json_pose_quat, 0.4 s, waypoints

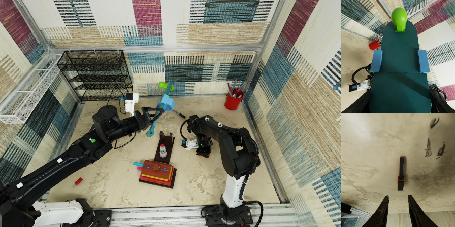R 282 -251 49, -9 -26 -96, 96 -27 -2, 33. L 284 -19 380, 49 -87 -10, -39 -31 87, 78. Camera -122 -65 881, 63 0 -77, -3 -100 -2
{"right": {"position": [0.282, -0.251, 0.049], "rotation": [0.078, 0.788, 0.600, -0.115], "gripper": 0.033}, "left": {"position": [0.284, -0.019, 0.380], "rotation": [0.586, 0.741, 0.000, 0.330], "gripper": 0.078}}

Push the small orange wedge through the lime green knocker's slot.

{"right": {"position": [0.282, -0.260, 0.018], "rotation": [0.079, 0.793, 0.595, -0.107], "gripper": 0.032}, "left": {"position": [0.284, -0.019, 0.381], "gripper": 0.036}}
